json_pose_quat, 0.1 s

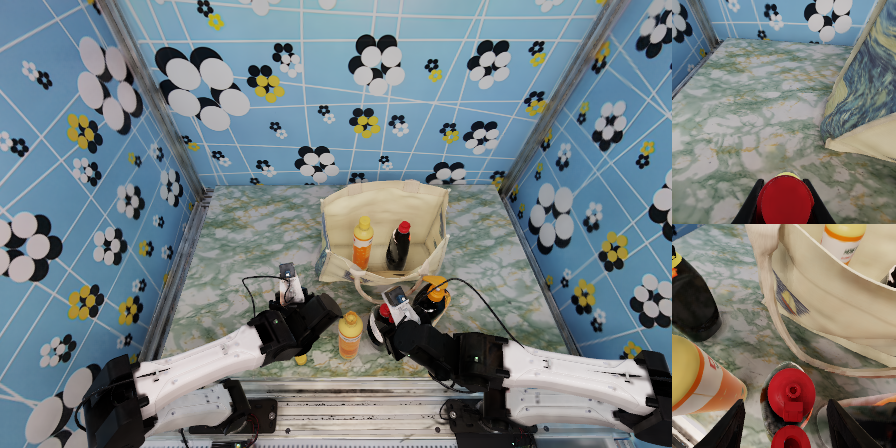R 174 -61 181, 70 38 -60, 50 -86 4, 58. L 248 173 178, 85 19 -49, 21 -98 -2, 27. Camera -112 63 898, 62 0 -79, 0 -100 0
{"right": {"position": [0.174, -0.061, 0.181], "rotation": [0.100, -0.862, -0.240, -0.436], "gripper": 0.058}, "left": {"position": [0.248, 0.173, 0.178], "rotation": [0.062, -0.858, -0.084, -0.503], "gripper": 0.027}}

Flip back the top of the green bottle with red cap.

{"right": {"position": [0.148, -0.080, 0.207], "rotation": [0.107, -0.868, -0.225, -0.429], "gripper": 0.059}, "left": {"position": [0.243, 0.163, 0.218], "rotation": [0.012, -0.853, 0.006, -0.521], "gripper": 0.000}}
